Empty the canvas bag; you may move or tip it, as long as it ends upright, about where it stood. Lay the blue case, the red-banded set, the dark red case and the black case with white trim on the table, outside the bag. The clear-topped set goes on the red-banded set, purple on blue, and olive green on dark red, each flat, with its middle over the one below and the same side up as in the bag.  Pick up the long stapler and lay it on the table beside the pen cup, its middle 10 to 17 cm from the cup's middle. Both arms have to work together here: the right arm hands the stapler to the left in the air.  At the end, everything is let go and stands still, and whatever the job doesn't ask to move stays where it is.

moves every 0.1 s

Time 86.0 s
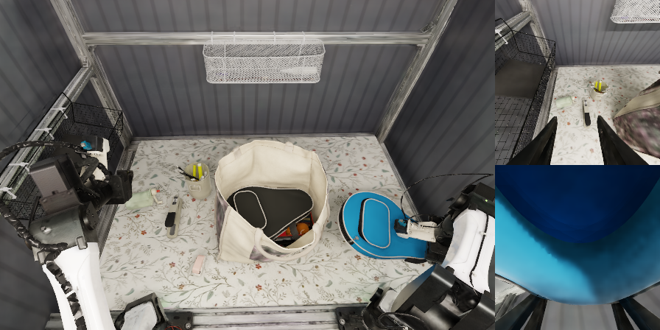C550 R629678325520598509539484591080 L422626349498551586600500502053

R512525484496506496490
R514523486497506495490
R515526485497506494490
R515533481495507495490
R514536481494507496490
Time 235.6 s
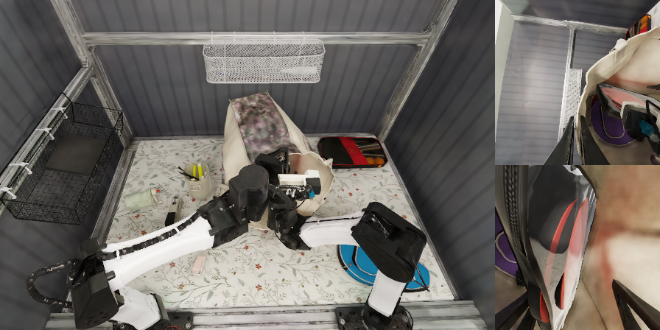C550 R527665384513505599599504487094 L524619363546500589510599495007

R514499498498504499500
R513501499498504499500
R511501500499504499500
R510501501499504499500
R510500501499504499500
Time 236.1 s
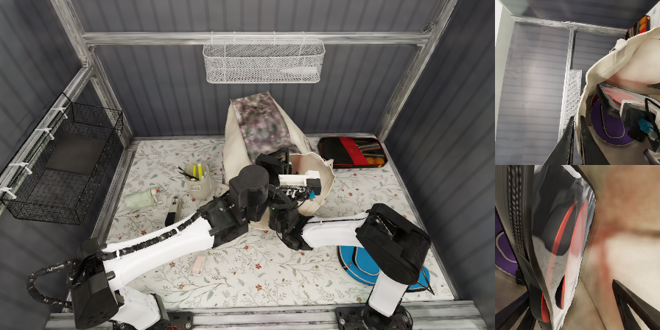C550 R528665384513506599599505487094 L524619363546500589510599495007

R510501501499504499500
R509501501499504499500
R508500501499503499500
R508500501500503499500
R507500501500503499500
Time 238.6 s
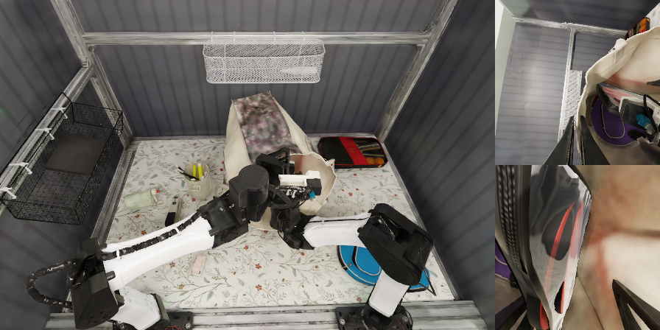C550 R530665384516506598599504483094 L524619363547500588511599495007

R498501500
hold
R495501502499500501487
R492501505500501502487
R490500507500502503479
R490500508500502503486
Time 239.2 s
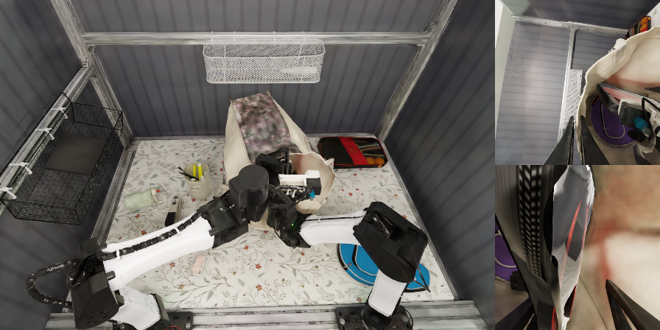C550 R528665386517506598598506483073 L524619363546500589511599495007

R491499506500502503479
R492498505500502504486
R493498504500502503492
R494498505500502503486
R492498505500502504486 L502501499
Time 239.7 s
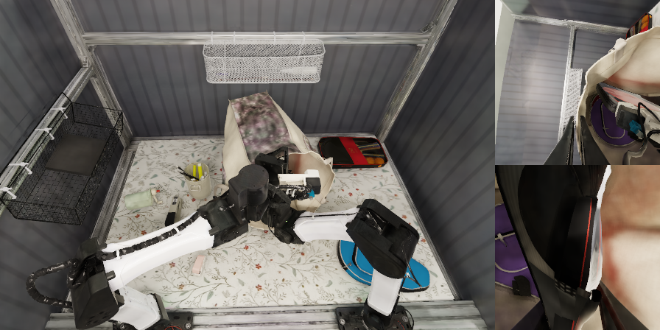C550 R525665388519506598598509481047 L523619364545500589511599495007

R493499504500502503492 L502501498
R496499504 L503501498
R496499502500501501460 L503501498
R496500501499500501460 L503500498
R498502502498500499474 L502501498
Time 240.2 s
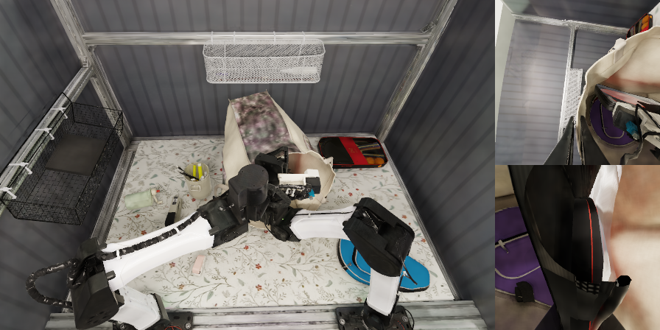C550 R524664388522505598596514478023 L523619364545500589511599495007

R497504501498498497478 L502501498
R497503501498498497478 L502501498
R497503501498498497479 L502501498
R497503501498498497490 L502501499
R497503500498498497490
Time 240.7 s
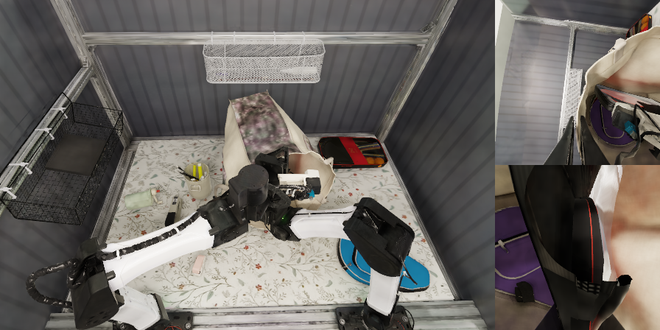C550 R524664389522505597597514478022 L524619363546500589511599495007

R497503500498498498490
R498503500
R498503500
R498502500
R498502499
R498502499
R498502499
R499502499
R499502499
R499502499
R499502499
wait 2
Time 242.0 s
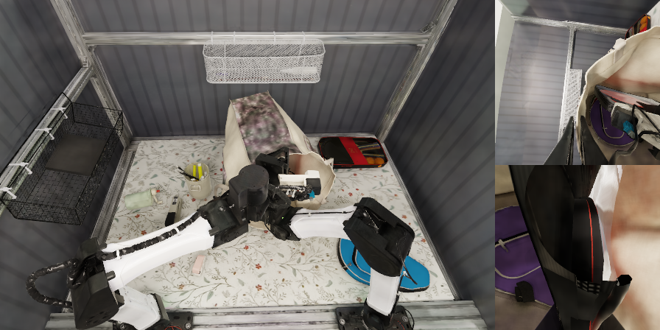C550 R524664389521506598597514478022 L524619363546500589510599495007

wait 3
R501497486499496501490
R502493474498492503490
R504491463497488504490
R501491457496486505490 L498499502
R499491457497485509490 L496498503
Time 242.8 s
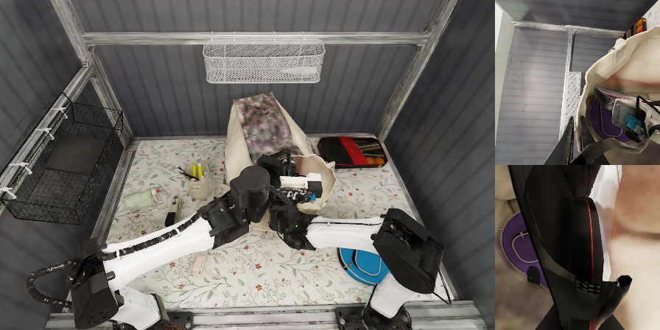C550 R527661379509510599598515489022 L525619362548501588508600495007

R497491459497484511490 L496498504500498498493
R496489461496483514490 L496498504500498498493
R494487463496482517490 L496498503500498498493
R495484463496484520490 L496498503500498498493
R496482463497485523490 L496498503500498498493
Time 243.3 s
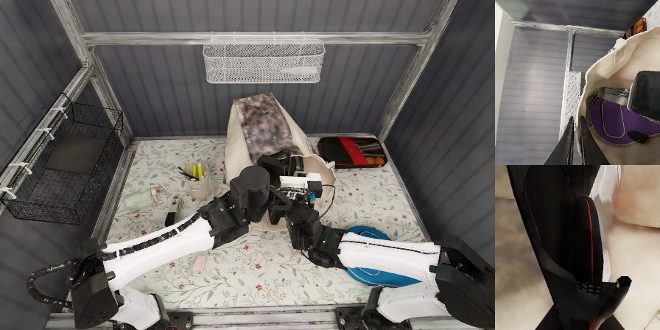C550 R528659366490517598597522506022 L525619362548501588508600495007

R497481462497487525490 L496498503
R496480460497487527490 L497498502
R492481457497487527490 L497498502
R491483456496486527490 L497498502500498498493
R490483457494486528490 L496498503500498497493
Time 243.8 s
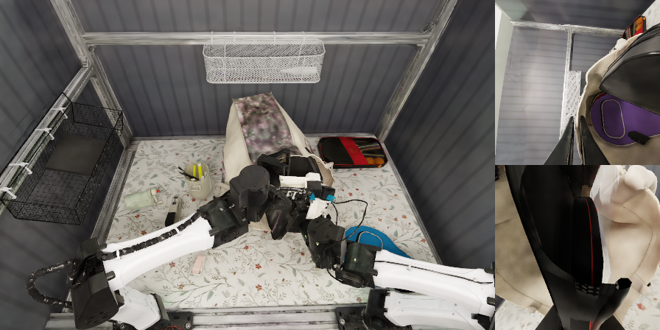C550 R534654350476518595591539515022 L524620363547501588507600495007

R491480460493486530490 L498497501500499497493
R489475462491485532490 L502496497500501496493
R488470462491484534490 L507496494500504496493
R485471463490482532490 L509496492500505496493
R483472463490481529490 L509496492500505496493
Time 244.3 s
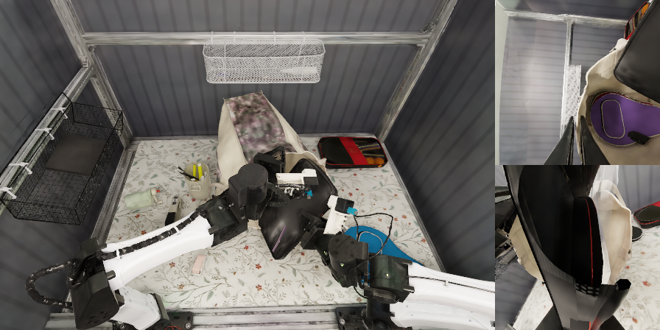C550 R536652339464521591582554520022 L522620365542502591506600495007

R480479465491480521490 L508496494500504496493
R479483467492479514490 L507496495500504496493
R479491469493479506490 L506496495500504496493
R486486474496483504490 L506503496500503502493
R491479480499487505490 L504511498499502508493
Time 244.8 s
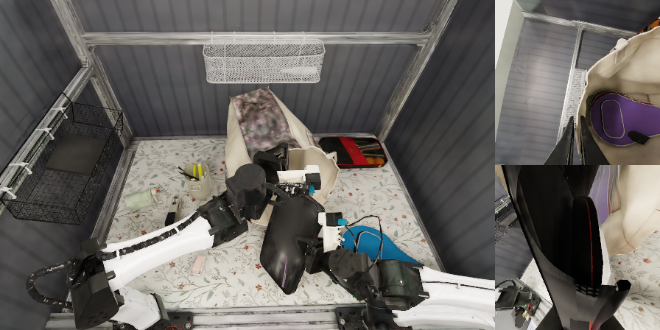C550 R534663326447541574582548533022 L523615364545495589518598497007

R492473482501488506490 L500514501498500509493
R492467485504489507490 L499514502498499509493
R490464487505489507490 L499513502498499509493
R490458492508490506490 L499511502499499507493
R491461494509490502490 L499507501499499505493
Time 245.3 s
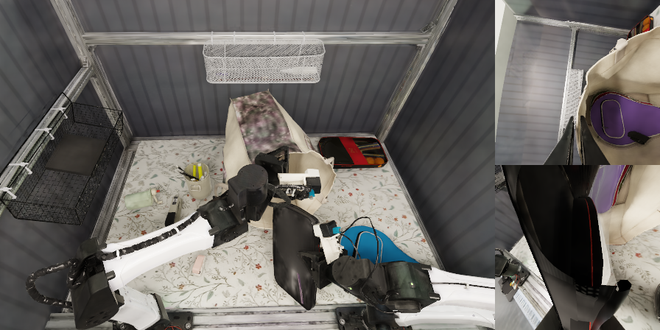C550 R537669318444554563582529549022 L524618363546499589512599495007

R492461496511489500490 L499503501
R493463498512489499490
R495464499513489497490
R496466500514489496490
R497468500514489495490
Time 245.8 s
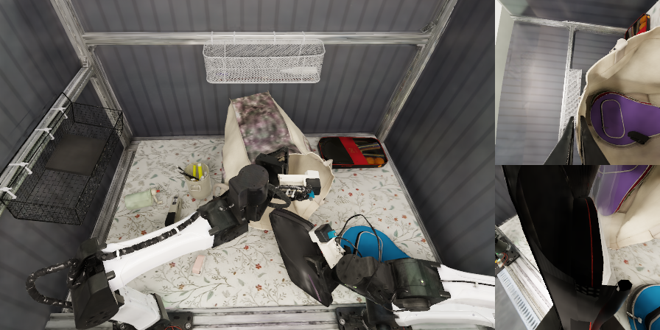C550 R539667316445559558576507565022 L524619363546500589510599495007

R497470500513489495490
R494470501511492500490
R493470502510493501490
R493470502509493502490
R492470503508495504490
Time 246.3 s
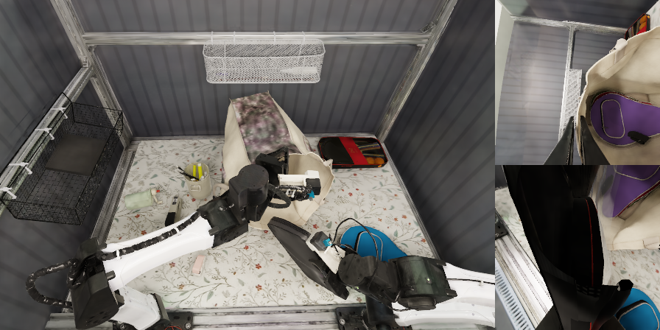C550 R542668314449565556564486576022 L524619363546500589510599495007

R490469503507496507490
R487467504506499512490
R485466505505501514490
R484465506504503517490
R483465506503504518490
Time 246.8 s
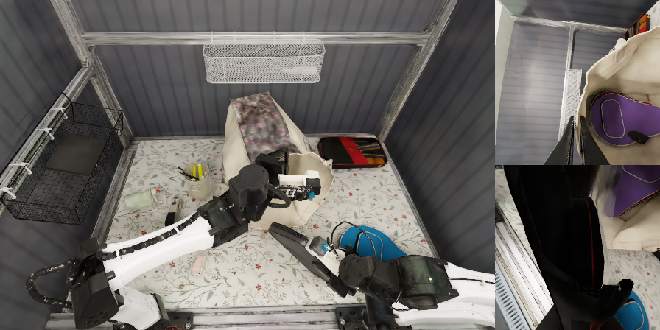C550 R544669314451568555558479579022 L524619363546500589510599495007

R482464506503504519490
R481464506503504519490
R481464506503504519490
R481466506503504519490
R482471507503504517490
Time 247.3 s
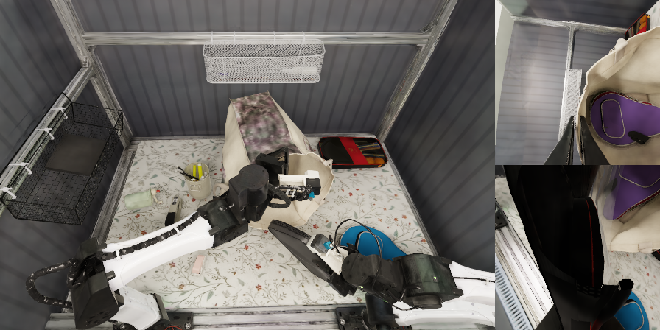C550 R543666314449566555560481578022 L524619363546500589510599495007

R484477506503503515490
R486481505502502513490
R488484504502501511490
R490487502501501508490
R492491501501500506490
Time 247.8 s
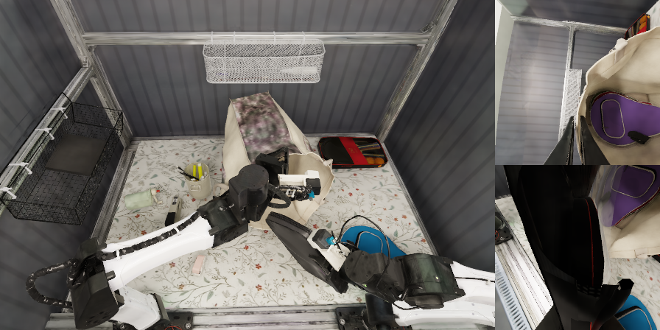C550 R541661315444559558563485576022 L524619363546500589510599495007

R495494501501500504490
R496497500
hold
hold
R500502499
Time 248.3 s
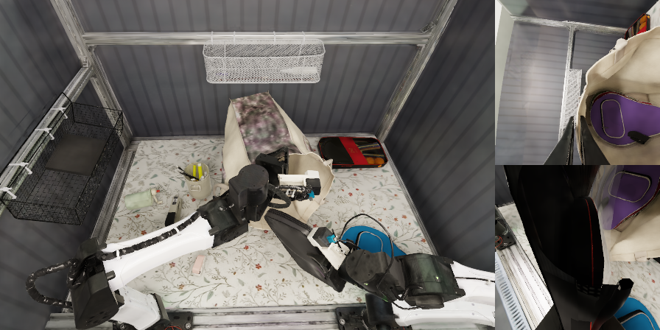C550 R539660315442557558564487576022 L524619363546500589510599495007

R501502499
R501502499
R501502499
R501502500
R501502500
R501502500
R501502500
R504500500503495493490
R507499501506491487490
R509497500509487482490
R510495499510484480490
R509495497510482479490
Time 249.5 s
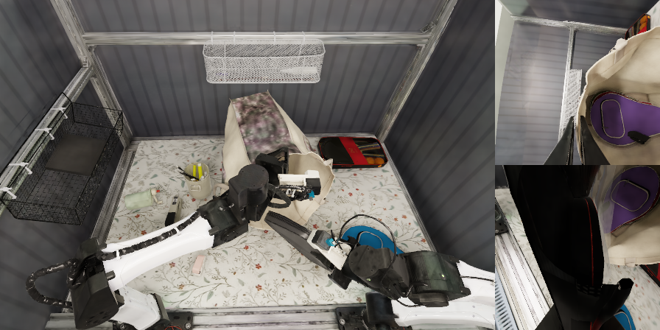C550 R542658316445559559553471579022 L524619363546500589510599495007

R510497496510481477490
R512500496509480476490
R514503497509481475490
R519507499507482474490
R521509499506483473490
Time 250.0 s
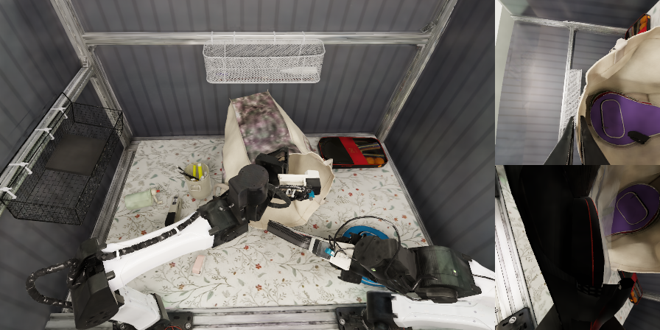C550 R547656317450564558529449581022 L524619363546500589510599495007

R525512501505484472490
R526514500503484471490
R529516499501484471490
R530516498500484471490
R533515499498487472490
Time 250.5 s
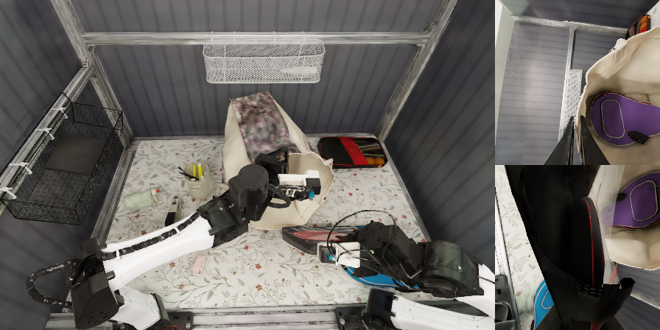C550 R557659321465573559505439579022 L524619363546500589510599495007

R535514501496490473490
R539512504494496474490
R540511505492499476490
R527510500492498482490
R527509500490500485490
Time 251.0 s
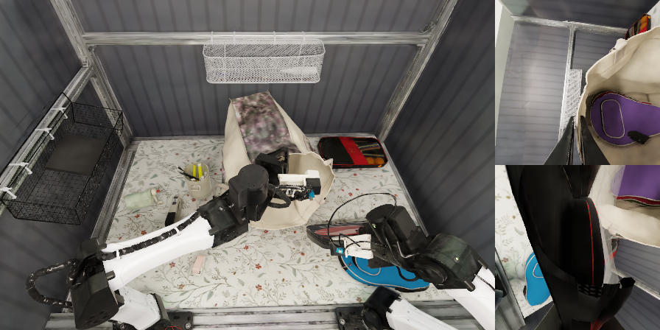C550 R572662326490580559492440580022 L524619363546500589510599495007

R530508502489502486490
R526506502490503489490
R525506507490504491490
R523505511490504493490
R522503512492506495490
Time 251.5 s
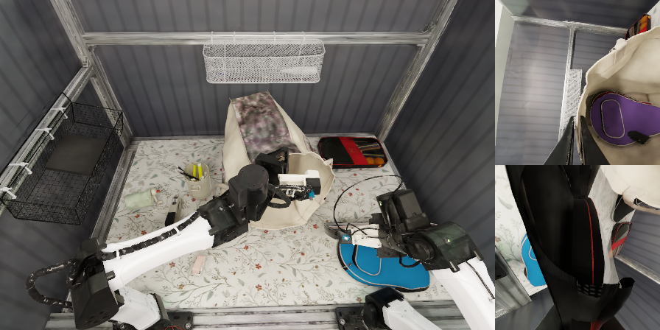C550 R586663332510585552495448585022 L524619363546500589510599495007

R521501518494506497490
R520500522496505499490
R524498527496508500490
R523498531497507501490
R520498534499505502490
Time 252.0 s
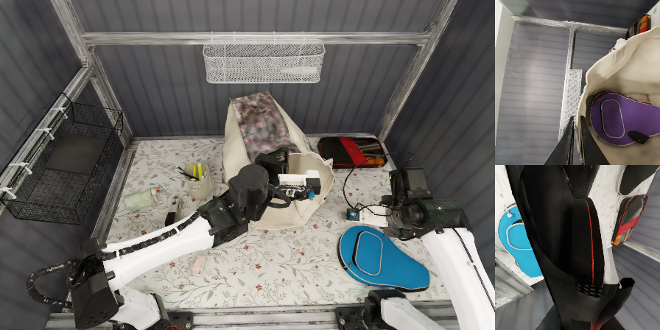C550 R596663341521586546505452588022 L524619363546500589510599495007

R518498534500504503490
R513495536503502504490
R508493540505499505490
R504493542506498506490
R500493544507496507490
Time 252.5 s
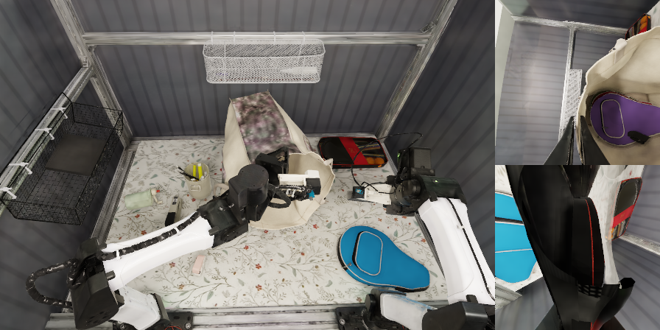C550 R604662358524585547512449585022 L524619363546500589510599495007

R497492546508494507490
R494491548509493508490
R493492537507494507490
R494492538508494507490
R495492540508493506490
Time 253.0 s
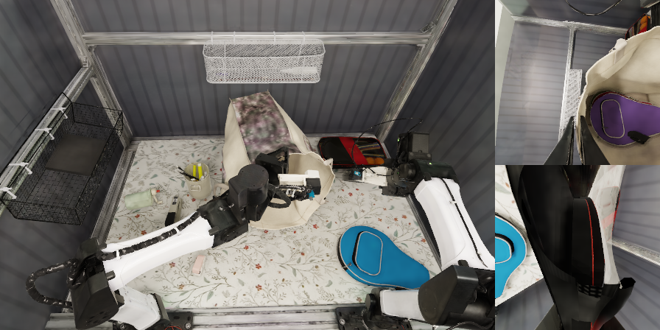C550 R605660373519581555511443581022 L524619363546500589510599495007

R496492546509493507490
R495493538508493506490
R494493539509493506490
R495492541509492506490
R496492549510492506490
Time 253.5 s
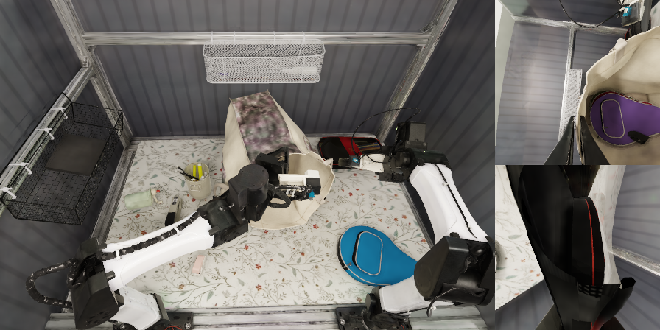C550 R605660388514578561510437577022 L524619363546500589510599495007

R496492541509493505490
R495494540510493505490
R495495542510492505490
R496496549511491505490
R497495541510492504490
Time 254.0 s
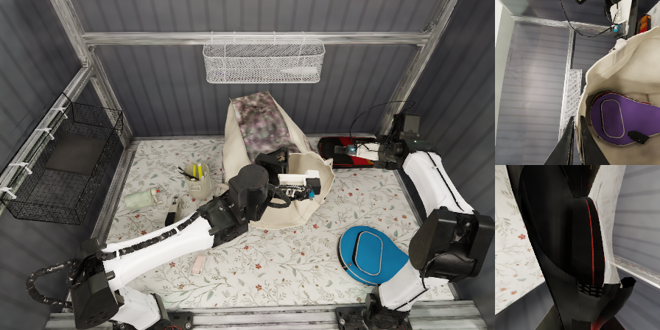C550 R606662403510573567508432573022 L524619363546500589510599495007

R497496541510492504490
R496496542510492503490
R497497550511491503490
R496497541510492503490
R496500540510492503490
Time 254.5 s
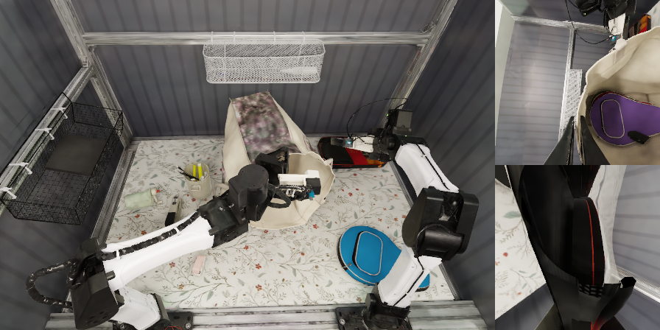C550 R607667417507569572505428569022 L524619363546500589510599495007

R496501541510492503490
R497501546512491502490
R497499540511491502490
R496498534510492502490
R496494530510492503490
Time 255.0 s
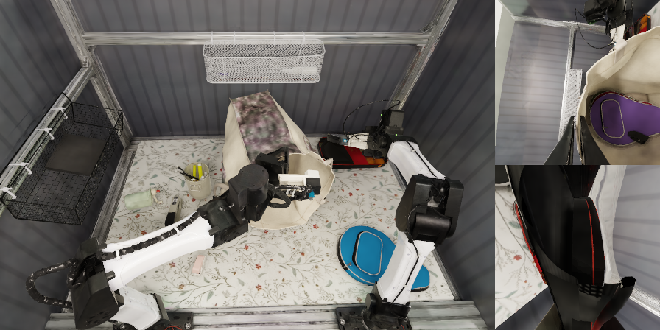C550 R608673429504565576502424565022 L524619363546500589510599495007

R496492530510492503490
R496492527510492503490
R496493523509493502490
R495493518508493502490
R495492517507494502490
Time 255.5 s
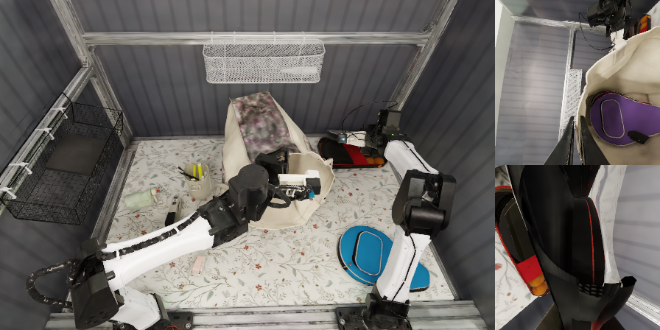C550 R608675435502562578500422562022 L524619363546500589510599495007

R495491517507493503490
R495490517507493503490
R495491516507493503490
R495492514507494503490
R495491512506494503490
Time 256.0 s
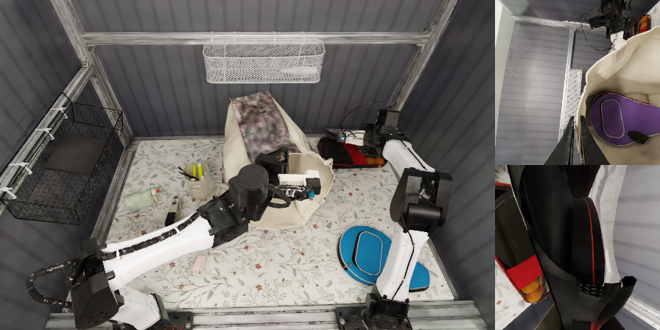C550 R608676439501561580500420561022 L524619363546500589510599495007

R495490510506494503490
R495488509506494503490
R495488508506495503490
R495488508505495502490
R495488507505495502490
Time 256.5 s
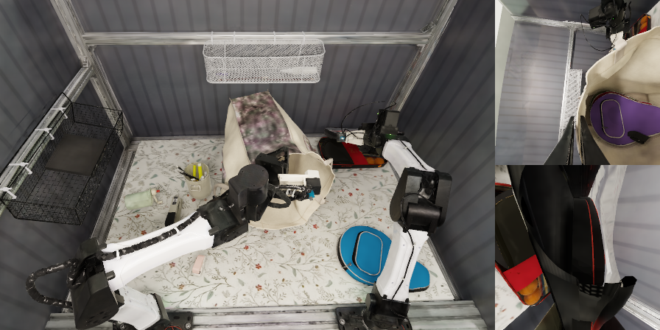C550 R608676439500559580499420559022 L524619363546500589510599495007

R496490507505495502490
R496493505504496502490
R497497502502497502490
R497499501
hold
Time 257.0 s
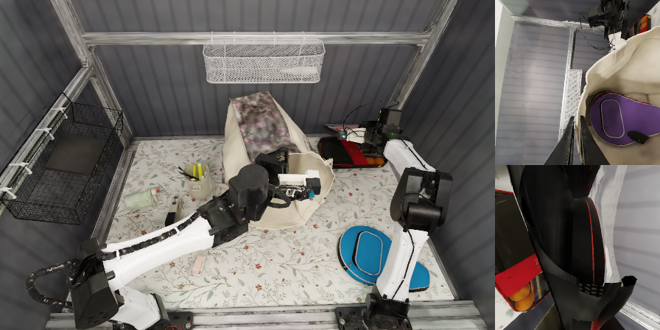C550 R607673441496556583499417556022 L524619363546500589510599495007

hold
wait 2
R501510500
R501519500
R501519499
R501524498
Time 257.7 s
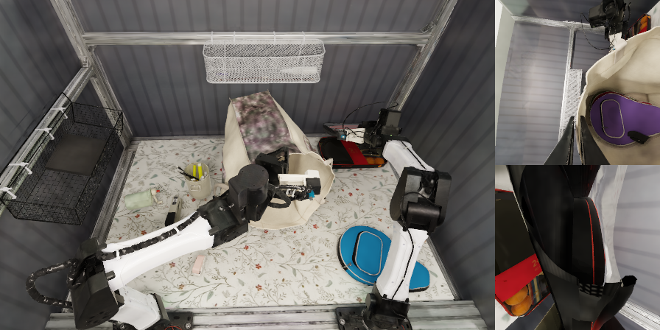C550 R607675442496554584499416554022 L524619363546500589510599495007

R501528496
R501528496
R501525496
R501522496
R501519496
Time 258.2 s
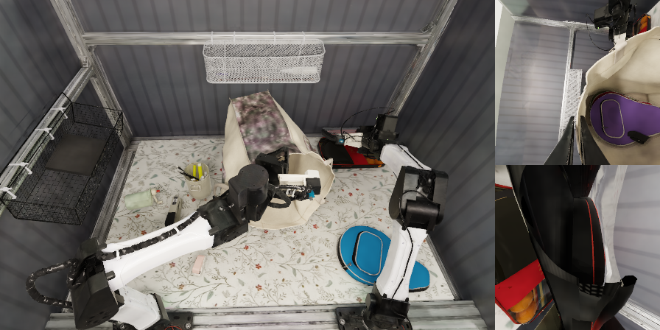C550 R607680442495555583499416555022 L524619363546500589510599495007

R501519496
R501520495
R501521495
R501521495497501500490
R501519495
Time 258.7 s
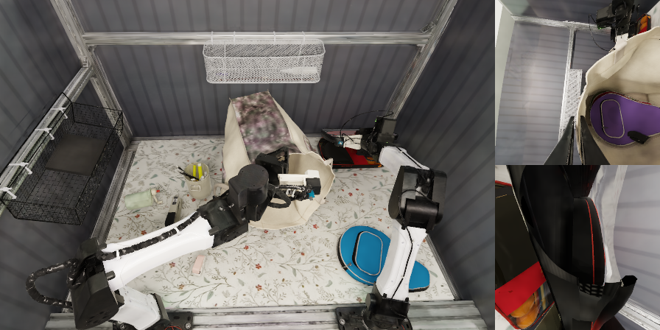C550 R607683442496554584499416554022 L524619363546500589510599495007

R501516495
R501514494
R501513494
R501514494
R501514494497501500490
